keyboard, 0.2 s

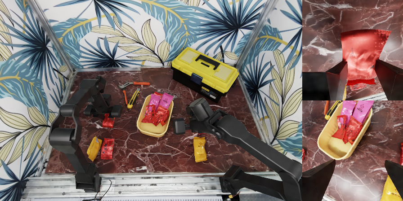R 137 692 335, -37 81 45, 93 28 26, 79. L -238 786 410, 14 98 -13, 98 -16 -14, 36. Camera 869, -2 83 55, 100 2 0

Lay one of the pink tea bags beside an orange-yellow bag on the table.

R> a1 w1 L> f1 x36
